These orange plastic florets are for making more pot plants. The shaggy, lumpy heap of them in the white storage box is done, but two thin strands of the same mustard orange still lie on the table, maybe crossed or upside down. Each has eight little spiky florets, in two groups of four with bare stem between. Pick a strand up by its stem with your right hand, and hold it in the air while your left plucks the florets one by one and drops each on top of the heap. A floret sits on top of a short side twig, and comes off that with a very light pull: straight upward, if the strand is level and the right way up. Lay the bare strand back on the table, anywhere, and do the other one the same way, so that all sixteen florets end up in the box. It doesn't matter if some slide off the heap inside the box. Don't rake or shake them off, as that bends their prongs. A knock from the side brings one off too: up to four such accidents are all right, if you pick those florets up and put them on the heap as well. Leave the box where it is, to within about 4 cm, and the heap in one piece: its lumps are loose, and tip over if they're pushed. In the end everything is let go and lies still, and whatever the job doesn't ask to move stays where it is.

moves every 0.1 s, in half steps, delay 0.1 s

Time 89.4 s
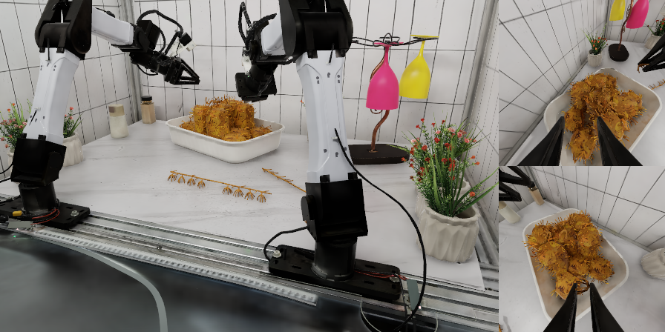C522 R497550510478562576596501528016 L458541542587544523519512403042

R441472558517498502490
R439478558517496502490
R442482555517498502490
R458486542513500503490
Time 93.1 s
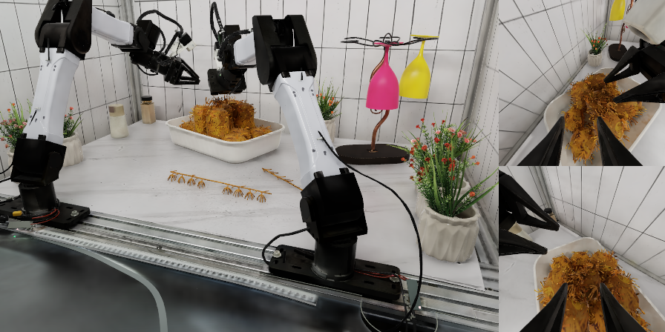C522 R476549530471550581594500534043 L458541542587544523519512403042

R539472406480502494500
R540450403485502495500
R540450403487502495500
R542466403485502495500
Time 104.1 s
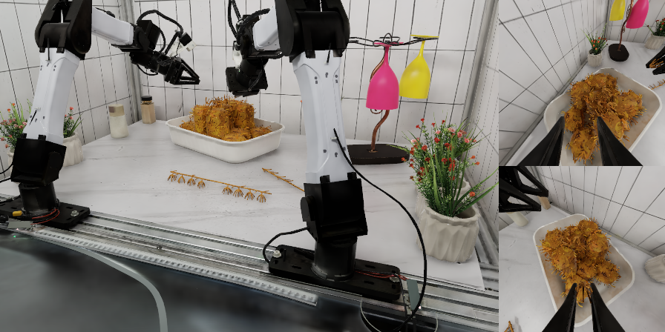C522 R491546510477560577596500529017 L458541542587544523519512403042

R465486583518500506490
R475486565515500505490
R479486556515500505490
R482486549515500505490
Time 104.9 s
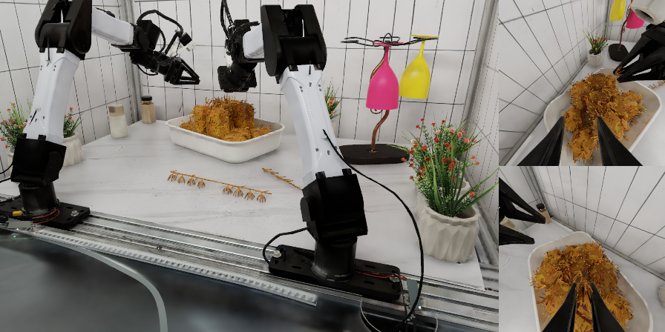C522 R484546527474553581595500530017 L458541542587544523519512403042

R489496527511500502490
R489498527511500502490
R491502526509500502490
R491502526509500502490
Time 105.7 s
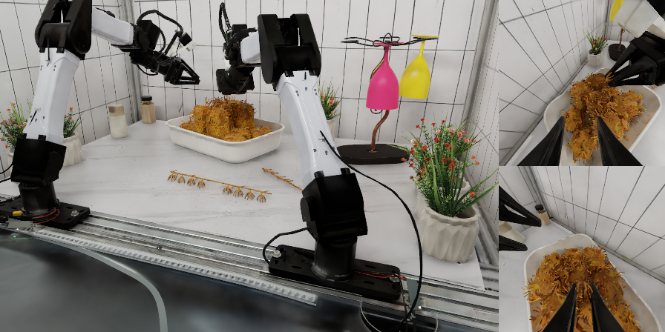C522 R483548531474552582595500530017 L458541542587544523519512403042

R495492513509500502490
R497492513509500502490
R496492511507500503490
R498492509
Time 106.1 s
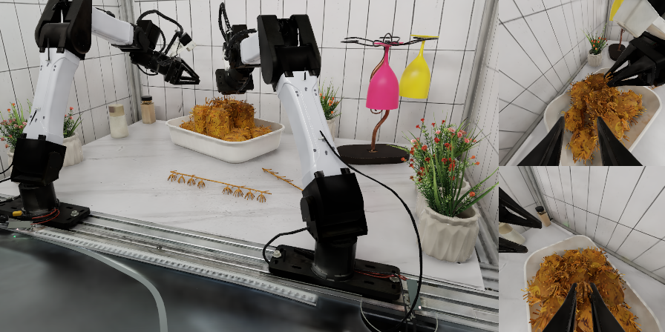C522 R482548532474550582595500530017 L458541542587544523519512403042

R499494504
R500496502
hold
hold
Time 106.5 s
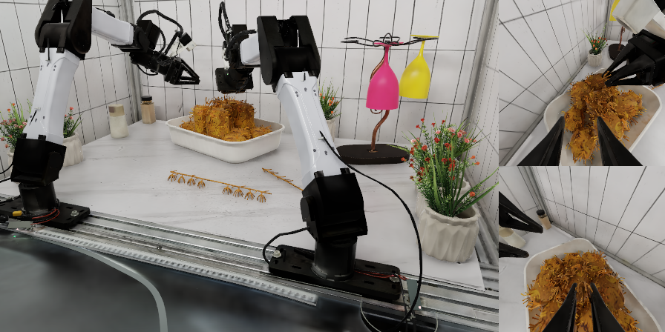C522 R482547533473548584595500530017 L458541542587544523519512403042

hold
R502500498500500498521
R502498498500500498521
R499500469492496492518
R497500441484492485500
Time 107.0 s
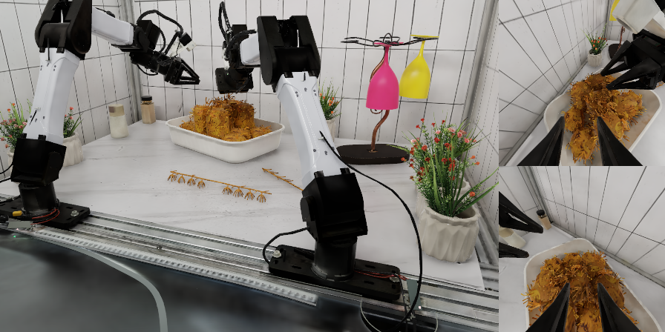C522 R482547533473548584595500530036 L458541542587544523519512403042

R496502415478486476500
R496488397478482472500
R499474392480480472487
R503476391480480472487
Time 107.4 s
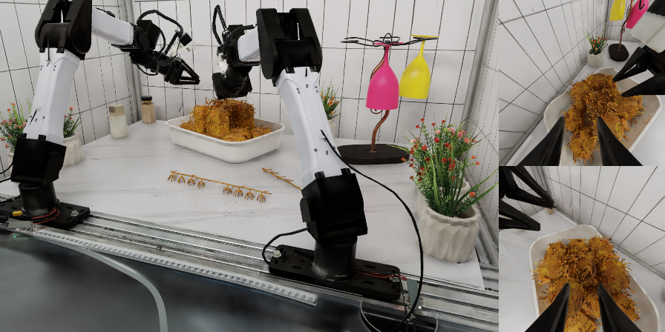C522 R481551525473557577593495536037 L458541542587544523519512403042

R505494392478478472492
R505512392475478471500
R507524392473478469500
R507528392471476470500
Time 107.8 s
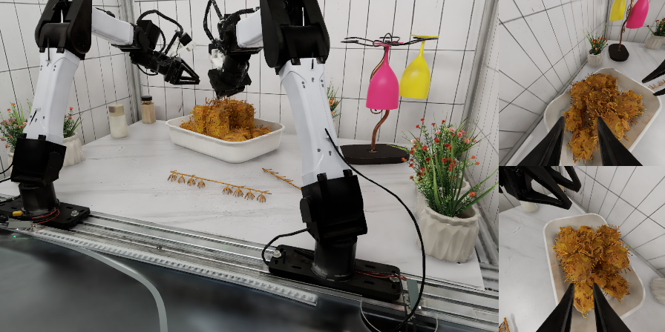C522 R479548510473568569587487547024 L458541542587544523519512403042

R507526392471476470500
R509528392471474470500
R509534392469474470500
R511540391467472470500
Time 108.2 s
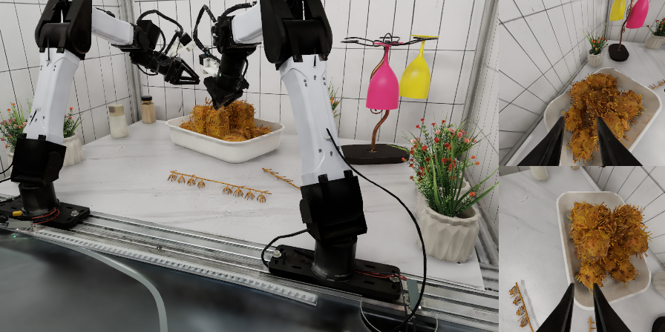C522 R478552500475577558580483557024 L458541542587544523519512403042

R511542391467472470500
R513544389465472469500
R513542389465470469500
R515542388463470469500
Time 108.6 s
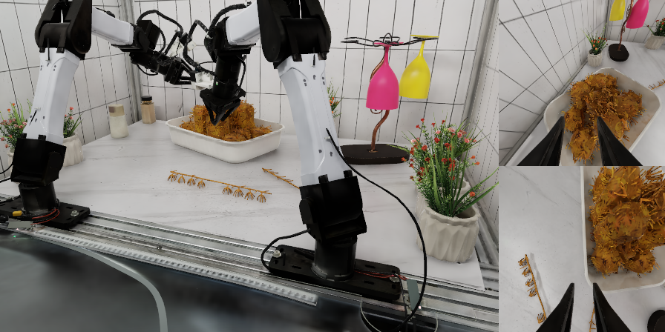C522 R478560488479587544570482569024 L458541542587544523519512403042

R519546387463472471500
R520550387463474471500
R522536411471482478500
R521528418476486483500
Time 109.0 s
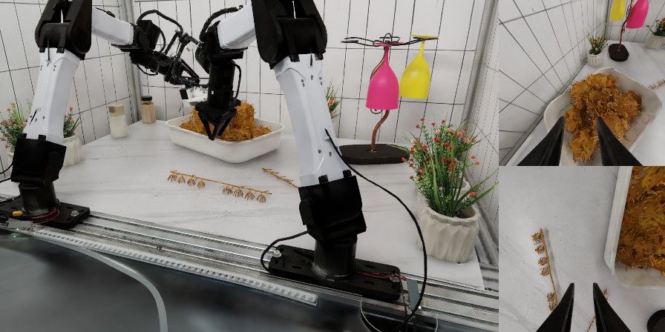C522 R476567474486595527556485582024 L458541542587544523519512403042

R520524424479490486500
R522526422479490486500
R517510437483492489500
R517500445488494492500
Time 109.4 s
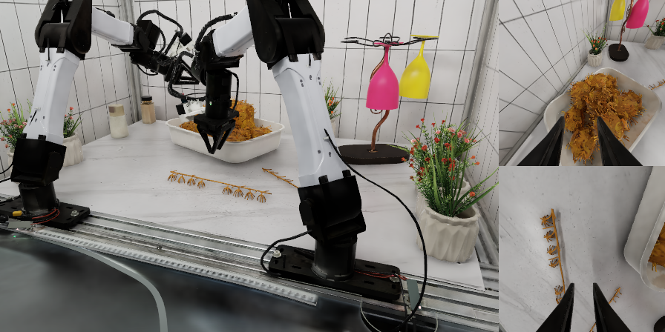C522 R477573467489598519551489585024 L458541542587544523519512403042

R518498449488494492500
R519500447488494492500
R516500450488494492500
R516500450488496492500
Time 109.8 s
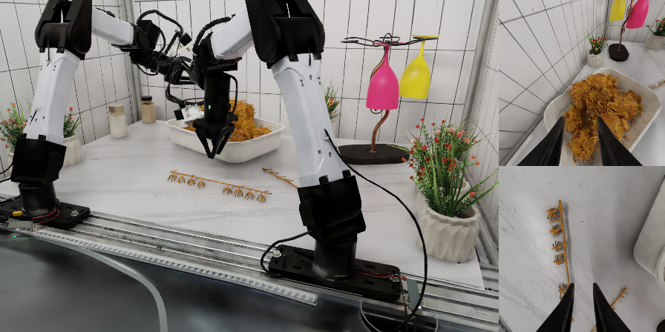C522 R477575463491598515549491587024 L458541542587544523519512403042

R516498451490496492500
R518498451490496492500
R518496453490496492500
R518492461490498494500
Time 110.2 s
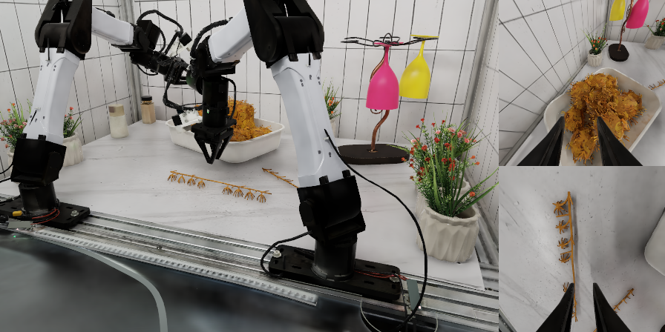C522 R477577460492599512547493588024 L458541542587544523519512403042

R519490467493498495500
R520488469493498495500
R520488469493498495500
R520488471493500495500
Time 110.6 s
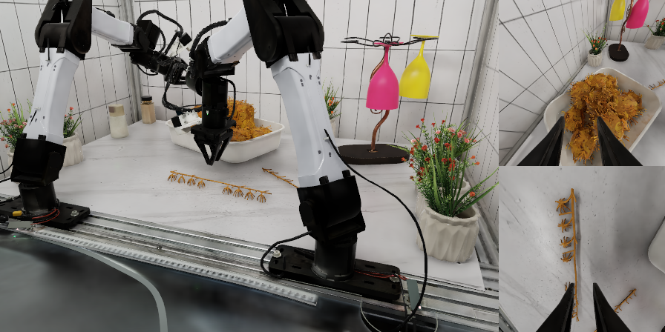C522 R476577459493599512546493588024 L458541542587544523519512403042

R520486471493500495500
R517488474495500495500
R512494481495500495500
R510502488
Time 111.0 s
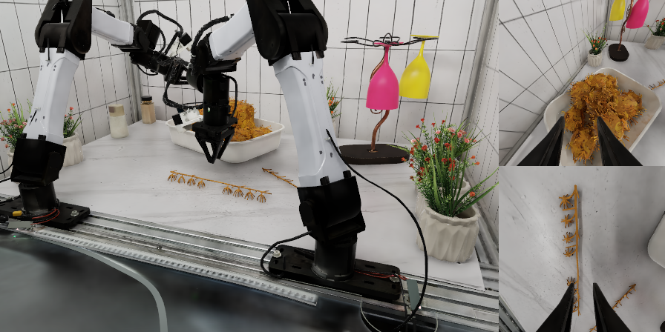C522 R478575457493599511546493588024 L458541542587544523519512403042

R505506493
R502506498
R500504500
hold
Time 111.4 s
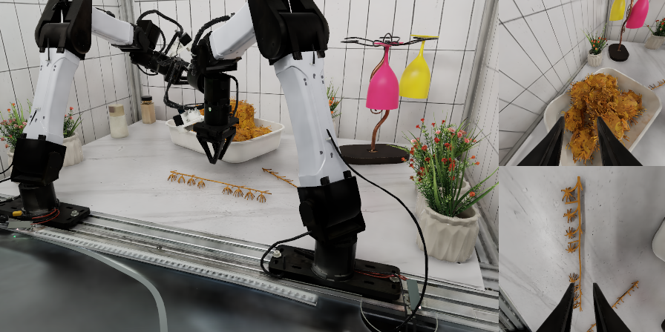C522 R479575456494599509546494588024 L458541542587544523519512403042

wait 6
R500524498496500499500
R499542494493500497500
R498556490491500496500
R497548495493500497500
R496542501496500499500
R497534505498502498500
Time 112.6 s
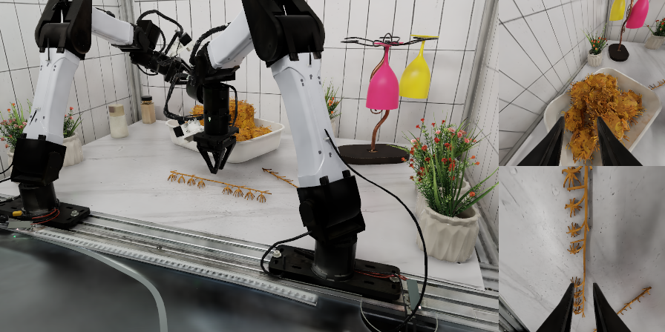C522 R479581454497600505546497589024 L458541542587544523519512403042

R497534505496502499500
R498536502493502497500
R498534502494502499500
R498524502
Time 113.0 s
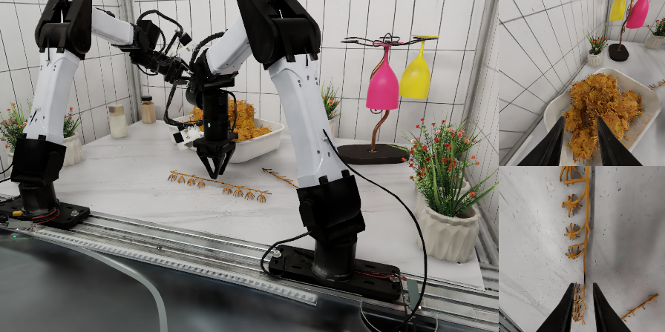C522 R479585454498600504545498589024 L458541542587544523519512403042

R497522505496502499500
R498524502493502497500
R498526502491504498500
R497516505494504499500
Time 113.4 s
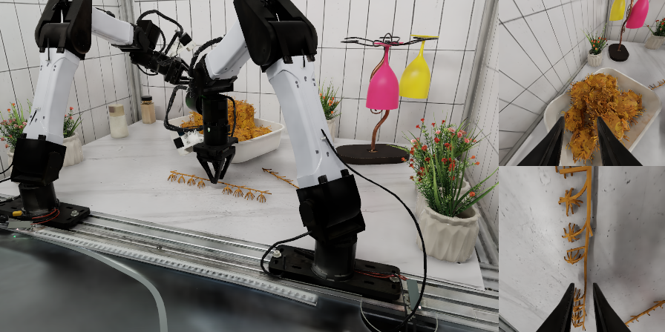C522 R479588453500600501545499589024 L458541542587544523519512403042

R495504507
R495498507
R497500505
R498502502
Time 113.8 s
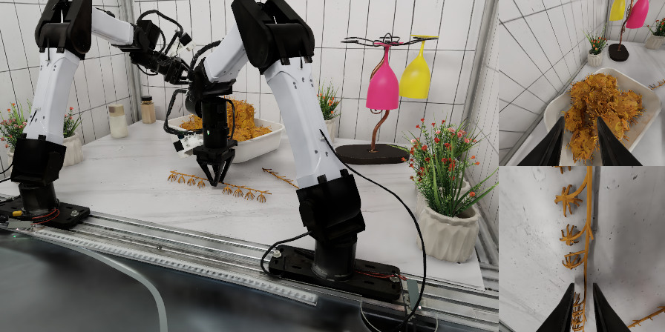C522 R479589454500600501545499589024 L458541542587544523519512403042

R498502502
hold
hold
hold
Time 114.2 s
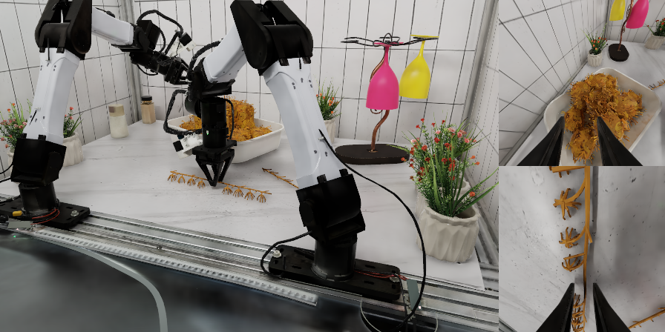C522 R478589454500600500546500589024 L458541542587544523519512403042

hold
hold
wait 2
R500500502500498500494
R501500504500498500494
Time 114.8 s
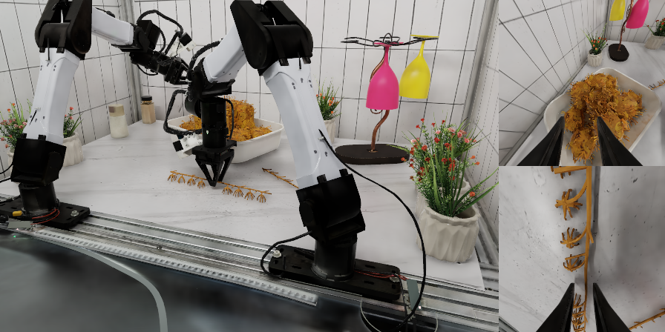C522 R478589454499600499546501589024 L458541542587544523519512403042

R500500502500498500478
R502500502500500500481
R502500502500500500495
hold
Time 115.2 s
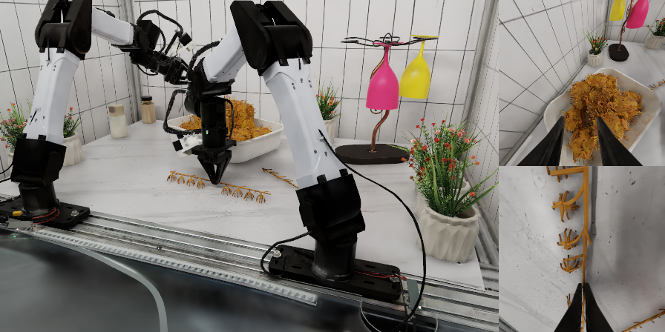C522 R478589454499600499546501589003 L458541542587544523519512403042

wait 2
R502496500
R500490500502498502497
R500476500507500503497
R500462500509500504497
R498434500516500509497
R498408500521500514497
R510400508524504527497
R521408514523510538497
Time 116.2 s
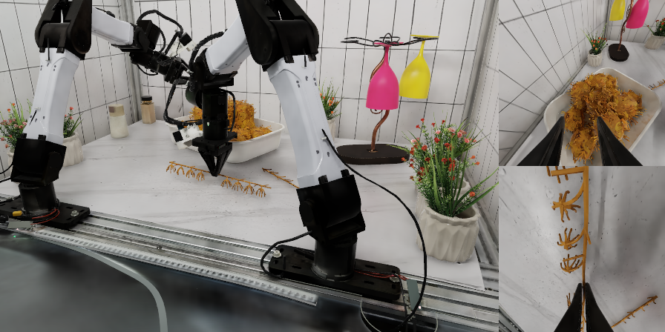C522 R478582455495600505547498588003 L458541542587544523519512403042

R529424522520514547497
R525430529521514551497
R511426532524510554497
R505420534527508558497
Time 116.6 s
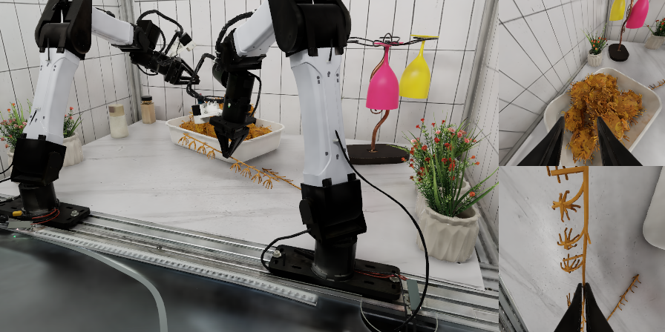C522 R486572457478597513555502583003 L458541542587544523519512403042

R501416534529508559497
R504414536529510559497
R502412536529510559497 L511502483494500499500
R502408536530510561497 L522504469489500498500
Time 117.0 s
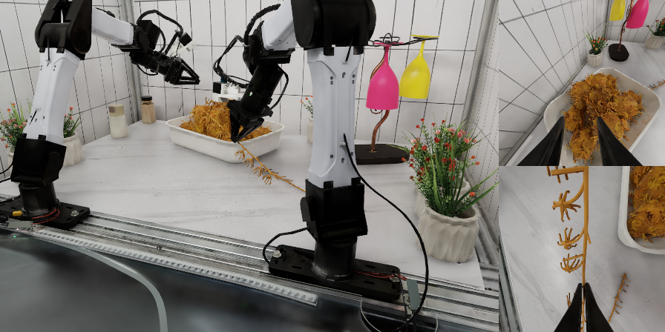C522 R490564461458588523560508579003 L458541542587544523519512403042

R502406536532510561497 L527506455485498497500
R504404536532510561497 L537498445485498495500
R504402538532510561497 L540482446489498494500
R507398540532510561497 L538472451492496493500
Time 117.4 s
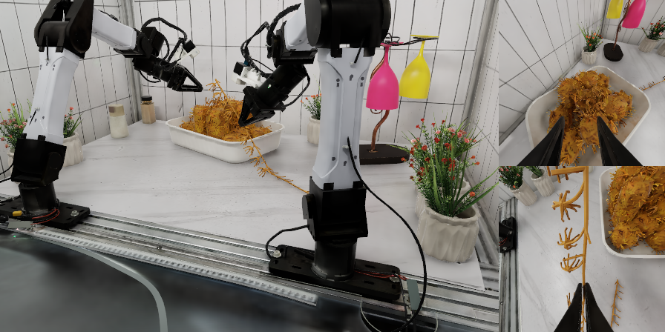C522 R494554466438570536565519574003 L461546535587546518519501402042

R509396539532510561497 L535474454492496493500
R510394537534510560497 L533482454490496494500
R512390536536510560497 L535484454491496496500
R514388538535510558497 L535486454491496496500
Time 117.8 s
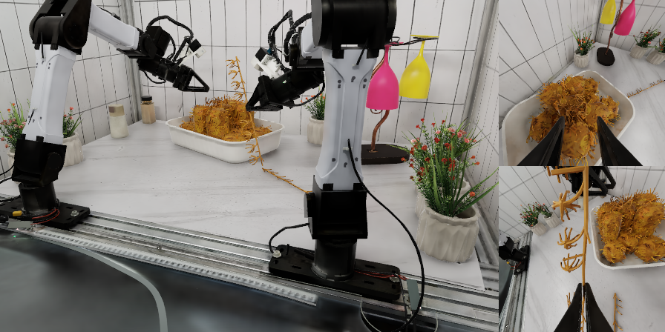C522 R498546472427548548565531569004 L467545527588545514519494402042

R517384539537512557497 L535484454491496496500
R521384538539512557497 L535484454492496493500
R525392540537512557497 L533484454492494493500
R530400543537512555497 L533484454490494494500
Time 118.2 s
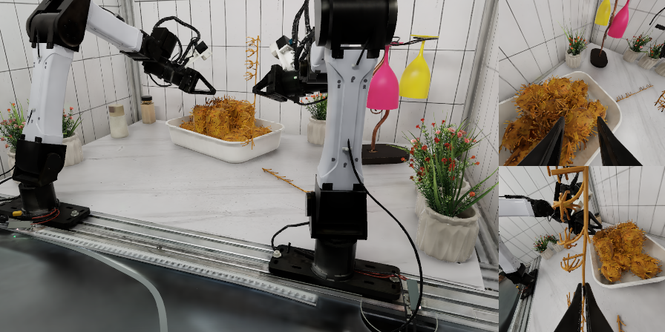C522 R503536479422522559562541567003 L473547519589545511519486403042

R536408543535512556497 L535482455492496493500
R539410539537514555497 L536482457492496493500
R545420535534510544497 L533484456492496493500
R548428533532508534497 L533486454490496494500
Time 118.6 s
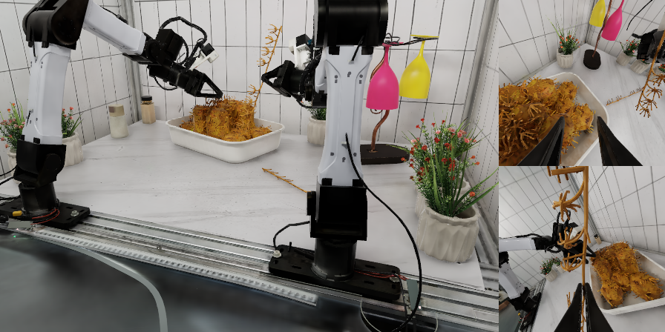C522 R508531488425498566556551565003 L478547511589544507518479404042

R552440534529508520497 L533484454495500495500
R550452534527506512497 L533484456499504496500
R545474529522502507497 L533484456502506498500
R538494524517500504497 L531486456503508497500
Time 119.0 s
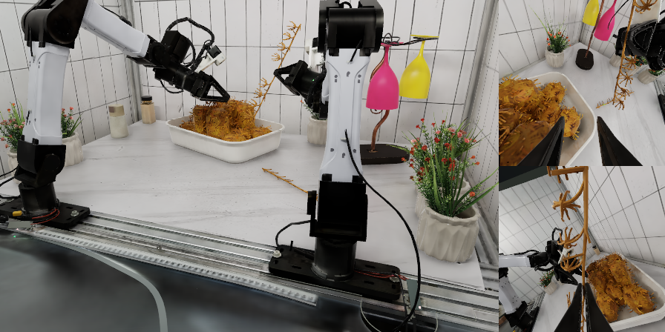C522 R517529495428486568553553566003 L484548504590544503516473405042

R523494511515500501497 L521486467504504499500
R508482500516500501497 L520486469506504499500
R498468492518498498497 L518486471506504499500
R496464493518500498497 L518488469504506499500
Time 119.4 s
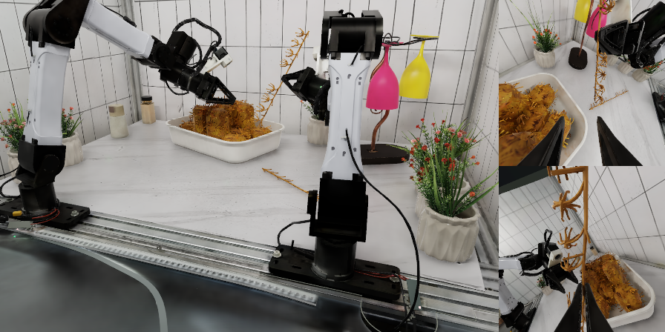C522 R522533499429485569552555566003 L488548499590544499512473405042

R498470492514500499497 L513486477503504497500
R499472494513502501497 L510486479
R499472494513502501497 L510488481503502497500
R499474494513502501497 L512488479505504497500
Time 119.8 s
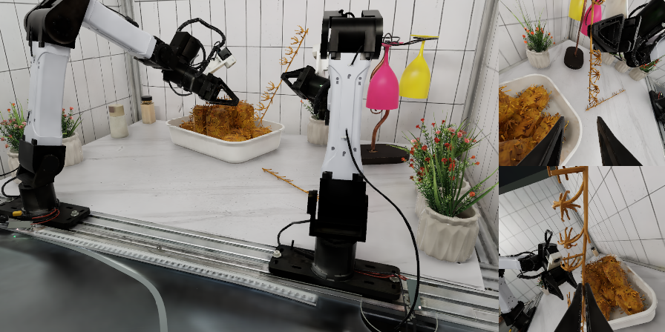C522 R521531498428484567552552568003 L490549495590544496509472404042

R499480496510502500497 L512486479505504497500
R500486500506502501497 L512486481506504499500
R502492502 L512488479
R502494502 L509486484
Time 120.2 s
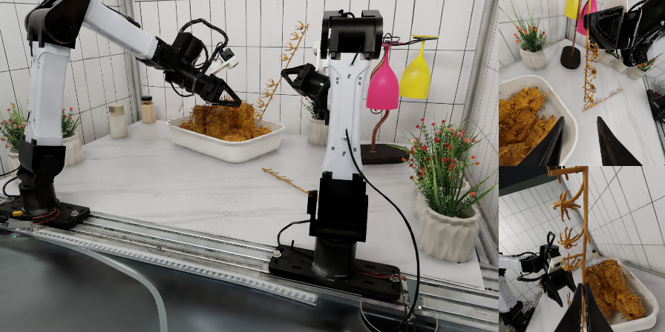C522 R521529498428481567552549570003 L492549493589544493507472404042

R502496502 L504486491
L499486496
L500486498
L500486498
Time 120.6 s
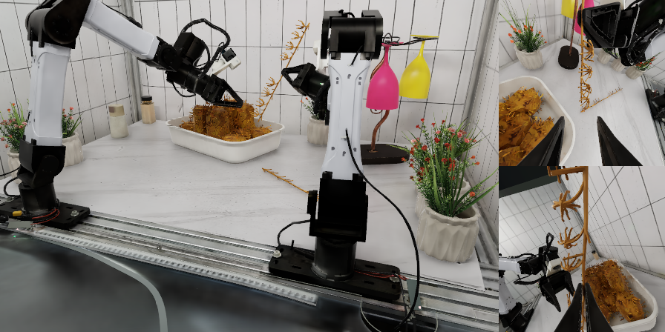C522 R521529498429480567552549570003 L493549491589544492506472404042

L499486496
L499488496
L499492496
hold
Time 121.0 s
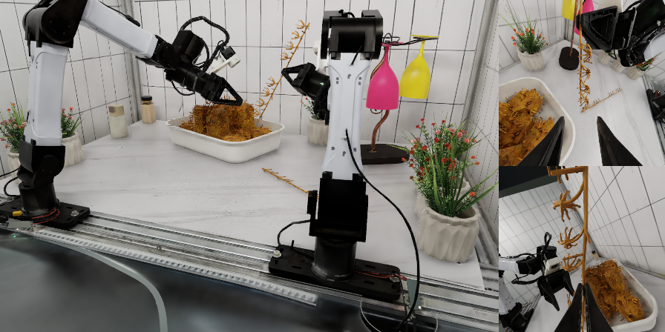C522 R521529498429480567552549570003 L493547491590544494506474404042

hold
hold
hold
hold
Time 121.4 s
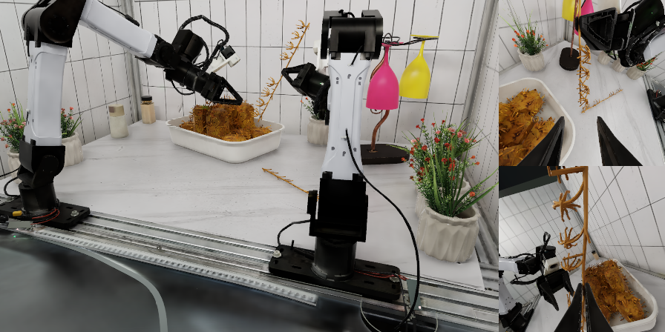C522 R521529498429480567552549570003 L493547491590544494506475404042

hold
hold
hold
L513516495496504499500
L527528492491508498500
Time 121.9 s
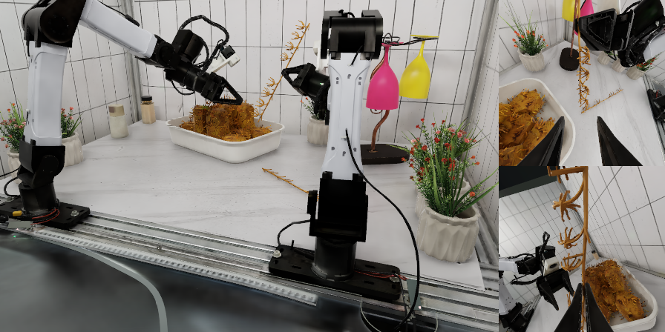C522 R521529498429481567552550570003 L493547491590544494506475403042

L527530492491508498500
L523534495490508500500
L520526498492506500500
L522518499496506499500
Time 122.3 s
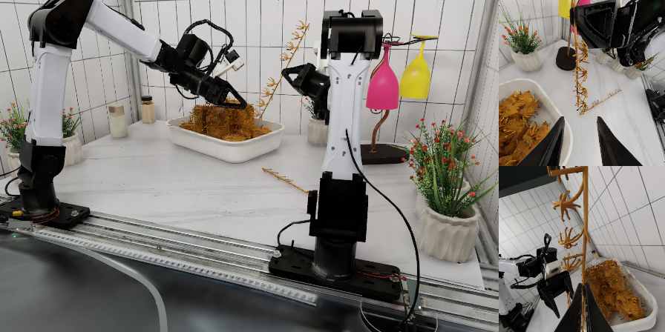C522 R521529498429481567552550570003 L496550490590543492504473404042

L526516498496508499500
L530516498496508499500
L531514501496508499500
L529512502498508498500
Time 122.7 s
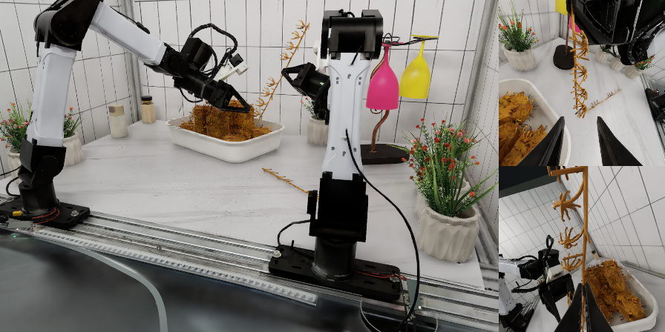C522 R521529498429481567552549570003 L498552489589544489502472404042

L523508503498506498500
L521510502498506498500
L523510501498506498500
L527512502498506498500
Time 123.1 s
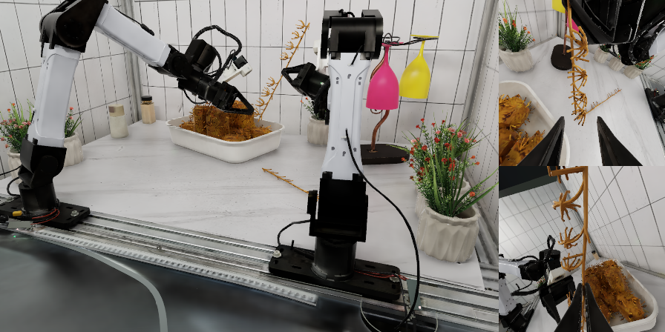C522 R521529498429480567552549570003 L500553488589544488501472404042

L525512503496506499500
L519510504496504499500
L513506505
L509504504
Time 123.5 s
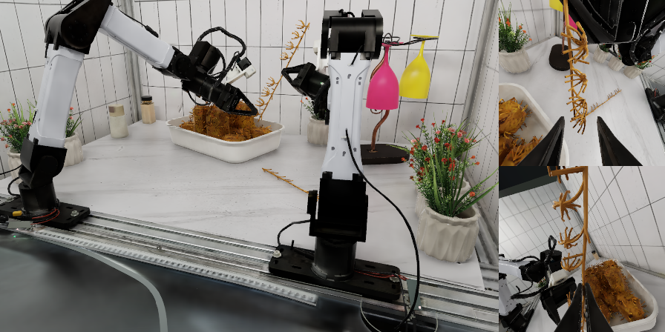C522 R521529498429480567552549570003 L503554488589544487500471404042

L509504504
L509506504
L509506504
L504506501
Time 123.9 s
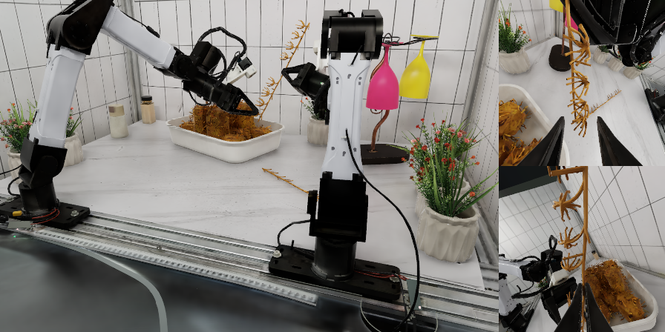C522 R521529498429480567552549570003 L503554488589543486499471404042

hold
hold
hold
hold
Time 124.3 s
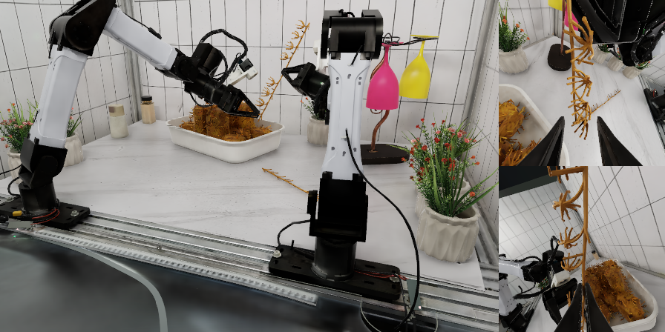C522 R521529498429480567552549570003 L504555488589543485498470405042

L500498502502500500460
L500498502502500500460
L500498502500500500480
L499498504500500500481
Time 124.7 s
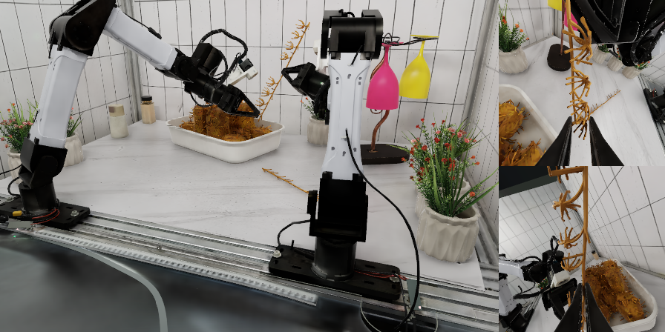C522 R521529498429480567552549570003 L504555488589543484498470405020

L493498508500498500481
L486498513
L481496518500494500490
L478494519502494500490
L474494522502492500490
L472492522502492500490
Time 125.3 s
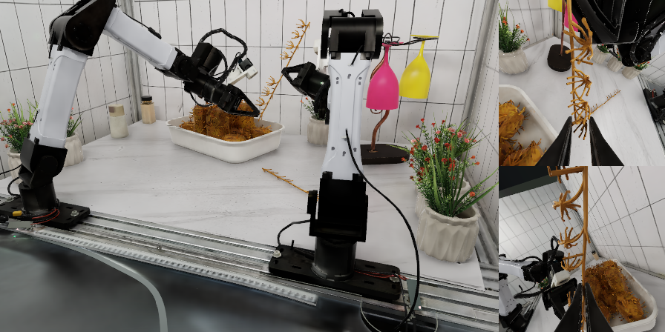C522 R522528498429480567552549570003 L504555489589542485498469405020

L466482540506488499490
L462470551510488498490
L458460562515486495490
L458450571517486494490
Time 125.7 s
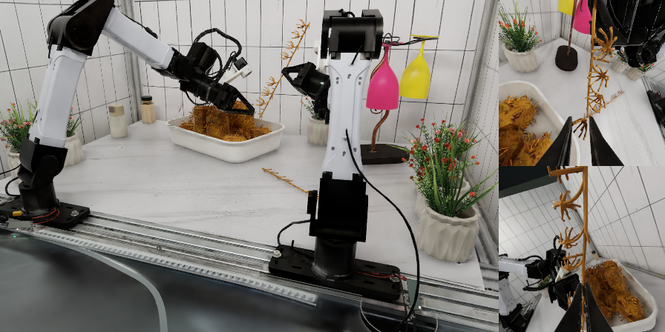C522 R522528498429480567552549570003 L500554495590542489502470405020

L460452570520486496490
L460454570520486496490
L460466568516486499490
L458478571515486501490
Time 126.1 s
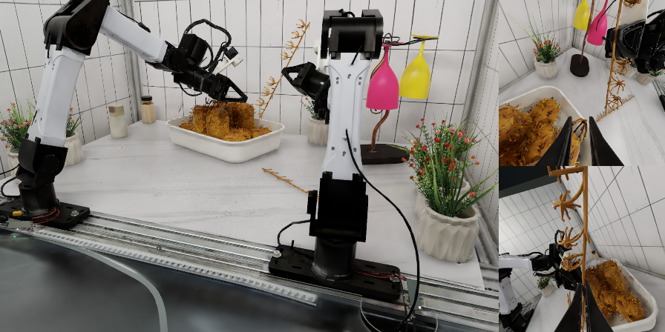C522 R522528498429480567552549570003 L495548506592539499508478403020

L457488575513486503490
L457502577511486504490
L457520577506486507490
L457530575504484507490
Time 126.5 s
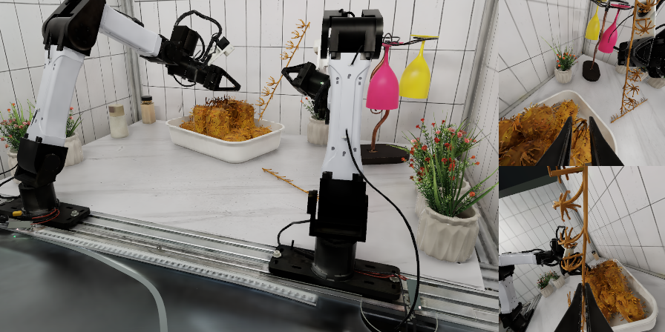C522 R521528498429480567552549570003 L490543518593536508514485402020

L457528575501484506490
L455524575503484505490
L456520579503484503490
L456520579503484503490
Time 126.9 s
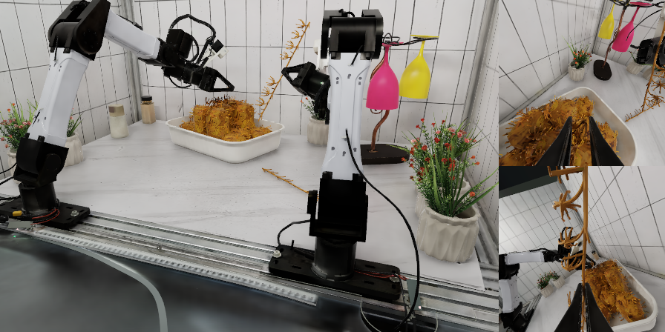C522 R521528498429480567552549570003 L484545529592537515521487403020

L461518566501486504490
L468518552501488504490
L478514529499492504523
L485510516499494504523
